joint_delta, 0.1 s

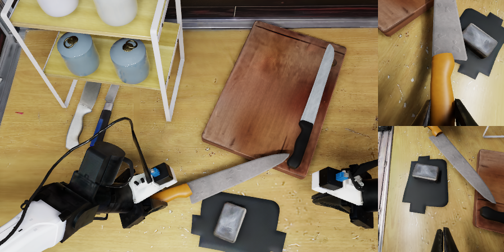R joints -14 74 47 -69 -45 -97, 199 -226 127, 10 71 -70, 99 -15 -2, 0. L joints -31 70 32 -16 27 29, 209 95 78, 20 -65 -74, -93 -36 6, 27. Camera -3 -5 855, 44 5 -90, 3 -100 -4

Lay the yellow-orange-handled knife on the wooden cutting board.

L426574564619386352473
